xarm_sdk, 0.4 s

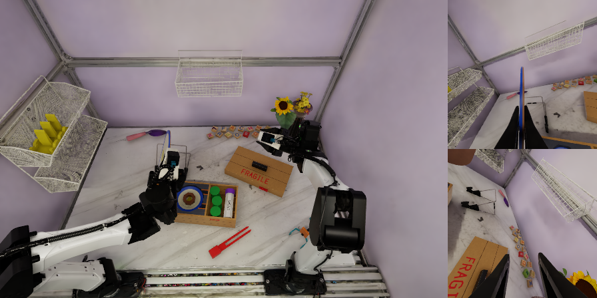R 447 -218 252, 61 75 -26, 66 -31 68, 43. L 298 106 319, 99 13 1, 12 -93 -36, 5. Camera -125 -61 881, 63 -2 -77, -2 -100 0
right.set_servo_cartesian([446.6, -218.4, 252.2, 110.5, -43.1, 126.4])
right.set_gripper_position(399)
left.set_servo_cartesian([298.4, 106.4, 319.5, -89.0, -69.1, -83.6])
left.set_gripper_position(45)

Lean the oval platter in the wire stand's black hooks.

right.set_servo_cartesian([443.0, -117.0, 299.0, 84.9, -23.3, 164.8])
right.set_gripper_position(403)
left.set_servo_cartesian([340.3, 155.6, 360.5, 86.8, -71.8, -258.8])
left.set_gripper_position(0)
